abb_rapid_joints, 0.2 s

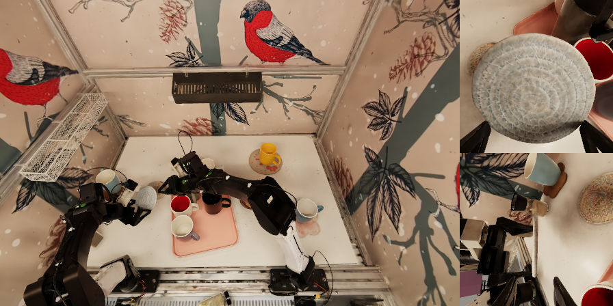R joints 51 121 90 -3 -40 47, 280 200 166, -9 90 -42, 36 -37 -86, 37. L joints 24 59 38 -47 36 45, 236 298 120, 49 -42 -77, -52 -84 13, 90. Camera -127 -65 877, 65 1 -76, -1 -100 -1
T_ROB_R: MoveAbsJ [50.5,120.6,90.5,-3.4,-39.8,47.1], vmax, fine, tool0;
T_ROB_R: g_MoveTo 36.8;
T_ROB_L: MoveAbsJ [23.7,59.1,37.8,-46.6,36.3,45.0], vmax, fine, tool0;
T_ROB_L: g_MoveTo 89.8;

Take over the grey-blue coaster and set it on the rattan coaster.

T_ROB_R: g_MoveTo 36.7;
T_ROB_L: MoveAbsJ [23.7,59.1,37.8,-46.6,36.4,45.0], vmax, fine, tool0;
T_ROB_L: g_MoveTo 86.9;
